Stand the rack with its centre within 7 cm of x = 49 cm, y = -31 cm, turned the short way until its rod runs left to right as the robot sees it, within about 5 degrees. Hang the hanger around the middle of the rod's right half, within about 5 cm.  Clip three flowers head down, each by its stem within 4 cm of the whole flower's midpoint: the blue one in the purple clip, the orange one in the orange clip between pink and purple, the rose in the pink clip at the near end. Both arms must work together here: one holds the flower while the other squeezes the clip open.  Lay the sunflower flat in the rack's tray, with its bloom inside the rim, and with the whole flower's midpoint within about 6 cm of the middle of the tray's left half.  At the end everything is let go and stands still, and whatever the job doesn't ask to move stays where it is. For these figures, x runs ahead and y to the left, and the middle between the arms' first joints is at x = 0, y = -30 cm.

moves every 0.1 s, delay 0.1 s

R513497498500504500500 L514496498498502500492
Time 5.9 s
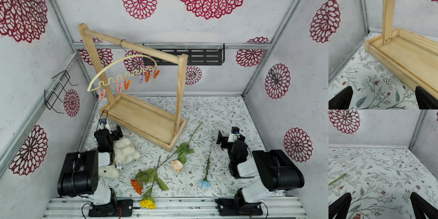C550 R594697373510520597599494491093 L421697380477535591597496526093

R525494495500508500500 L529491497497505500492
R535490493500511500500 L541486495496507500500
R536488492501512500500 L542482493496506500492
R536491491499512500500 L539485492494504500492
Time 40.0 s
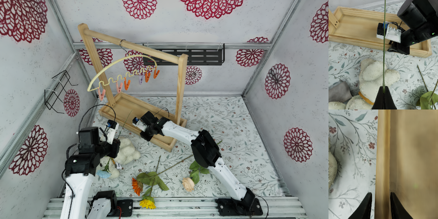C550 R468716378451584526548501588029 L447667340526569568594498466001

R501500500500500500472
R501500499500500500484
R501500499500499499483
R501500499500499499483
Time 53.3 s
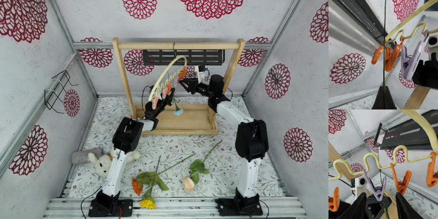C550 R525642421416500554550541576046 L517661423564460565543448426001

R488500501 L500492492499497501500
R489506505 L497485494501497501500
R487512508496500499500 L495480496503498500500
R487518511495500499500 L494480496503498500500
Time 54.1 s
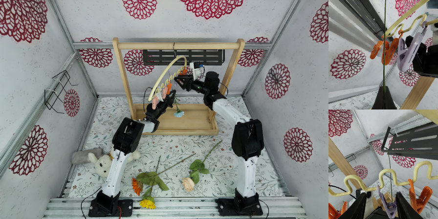C550 R518637421414498551546540579046 L518661421564462567545447428001

R493516512496502499500
R491517511496501498500 L500507502
R493520510495501498500 L500507502
R496521509495501498500 L500506501
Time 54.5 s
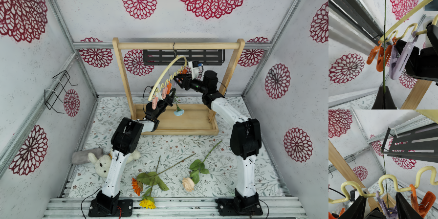C550 R516636422414497551546540579046 L518659420563461567545448427001

R499521508495502498500 L500505501
R500520508495502498500 L500504501
R500519508496502498500 L501503500
R500519507496501499500 L501503500
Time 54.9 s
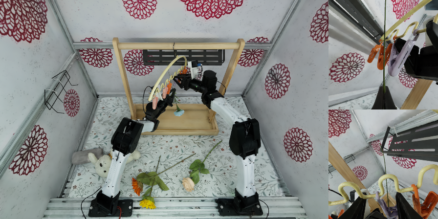C550 R516637423414498552546541578046 L518659420564462567545448427001

R499517506497501499500 L500503500
R500514505497501499500 L500503501
R502512505497501499500 L500503501
R503509504 L501502500
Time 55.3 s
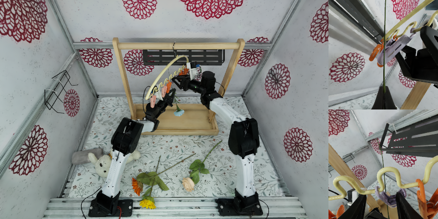C550 R515639423414499552547542578046 L518659420564462567545448427001

R502505502 L500502500
L500502501
R500495498 L500502501
R500495498 L501502500
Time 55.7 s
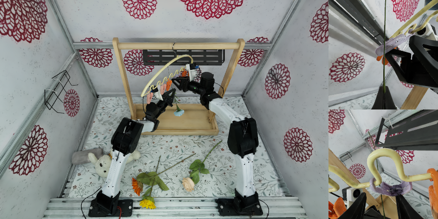C550 R515643425415502552548544576046 L518659420564462567545448427001

R500495498 L501502500
R500495498
R500495498 L500502501
R500495498 L500502501
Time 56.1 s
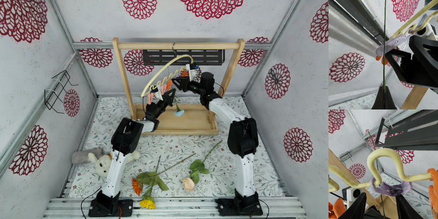C550 R515643425415502552548544576046 L518659420564462567545448427001

R500495498
R500495498
R500495498
R500495498
R500495498
R500496498
R500496499
R500496499
R500497499
R500497499
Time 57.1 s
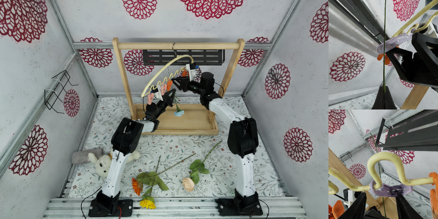C550 R515642424415501552547544576046 L518660420564462567545448428001

R500497499
R500496498501500500491
R500496498501500500491
R500496497507500496487
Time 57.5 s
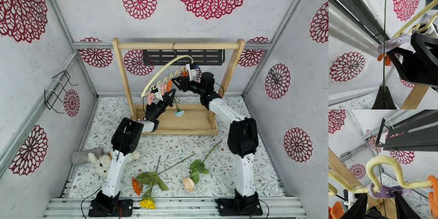C550 R515642424415501552547544576041 L518660420564462567545448428001

R500496497514500492492
R499496496520501488489
R499496495523501486493
R500496495525501485490
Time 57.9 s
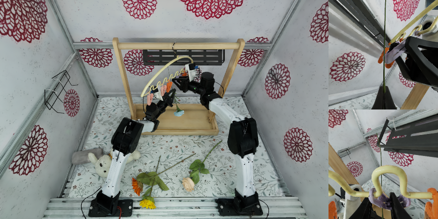C550 R515642424415501552550531581026 L518660420564462567545448428001

R499497495526501484494
R499498496521501487500
R499500497515501490500
R499501498509501494500
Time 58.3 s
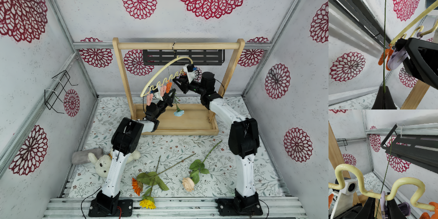C550 R515641423415501552552505585018 L518660420564462567545448428001

R499501498505501497500
R499501498
R499501498
R499501498
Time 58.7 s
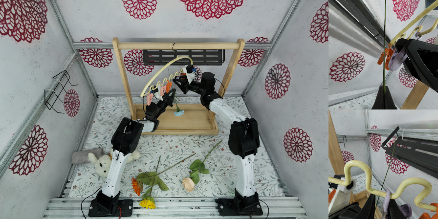C550 R515641423414500552552498585018 L518660420564462567545448428001

R498500498
hold
hold
hold
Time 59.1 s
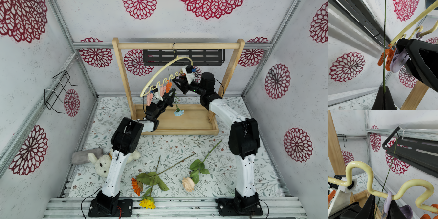C550 R514641423415500552552497585018 L518660420564462567545448428001

R501502501
R501502501
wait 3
R506501497
R511501494
R515500491
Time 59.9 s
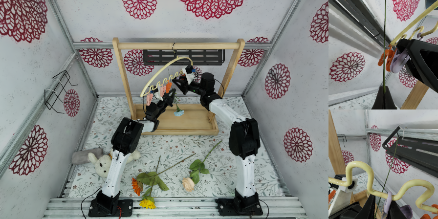C550 R514641422415501553552497585018 L518660420564462567545448428001

R516497490
R519495492496500503506
R518495493492501507506
R515496494487502510511
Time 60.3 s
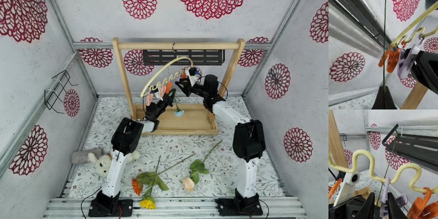C550 R519642419416502554554500584022 L518660420564462567545448428001

R513498495483502513508
R511498496483502513512
R512498498483503513508
R511498499485503511505
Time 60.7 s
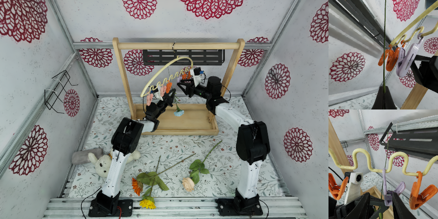C550 R522642417417501555555518582036 L518660420564462567545448428001

R512497500486504511509
R512497500486504511508
R512498500487504510500
R509498501491503508500
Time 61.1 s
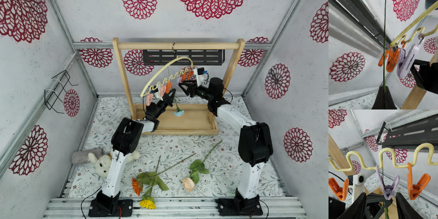C550 R525642416418501558555535576047 L518660420564462567545448428001

R506498502495502505500
R504498503497501503500
R504498503
R504498503
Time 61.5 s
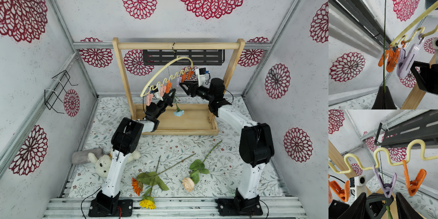C550 R526642416419501559554541573047 L518660420564462567545448428001

R504498503
R503498502
R502498502
R500498501
